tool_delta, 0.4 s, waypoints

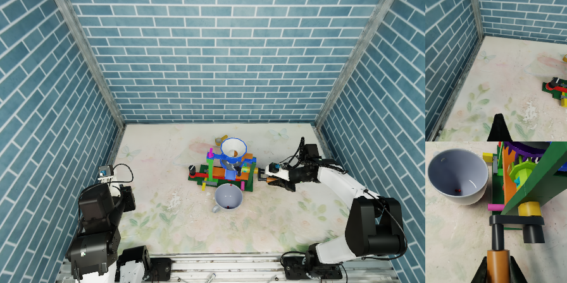R 246 771 428, -68 70 20, 13 -15 98, 22. L -285 607 310, -19 51 84, 98 0 22, 0. Camera 903, 1 77 64, 100 -1 0

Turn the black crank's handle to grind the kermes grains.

R518526480490500491498
